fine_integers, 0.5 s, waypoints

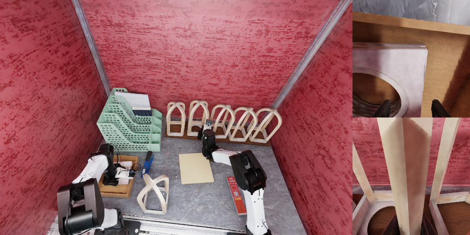R 578 -107 114, 98 1 -20, 1 -100 0, 21. L 205 382 44, 0 0 -100, -99 -14 0, 45. Camera -78 53 872, 69 4 -72, 9 -100 3
57791,-10725,11412,-24270,-156,-19822,2072,20547,38158,4393,23748,-20531,70,4522

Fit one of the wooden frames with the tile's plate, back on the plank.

57764,-10767,10343,-23927,-61,-20118,0,20570,38168,4414,23732,-20547,60,4534
